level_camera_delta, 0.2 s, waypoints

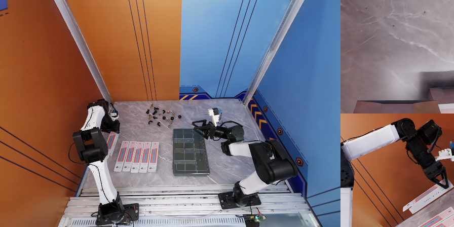R 111 576 433, -97 -19 17, 3 57 82, 89. L -387 746 525, 4 100 5, 100 -4 -6, 48. Camera 847, -2 74 67, 100 3 0

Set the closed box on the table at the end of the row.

R500500500500500500501 L496530493492497503488
